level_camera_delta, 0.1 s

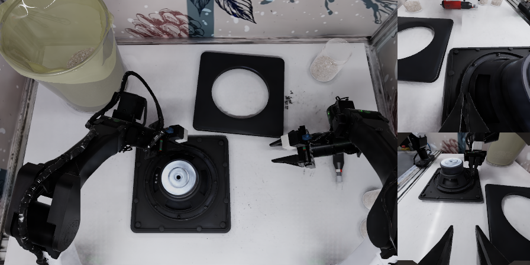R 196 751 187, -88 48 -5, -6 0 100, 41. L -67 801 218, 78 62 -6, -5 -3 -100, 7. Camera 848, -1 95 31, 100 1 0

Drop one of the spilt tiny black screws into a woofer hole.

R500500500500500500499 L500504501499500500493
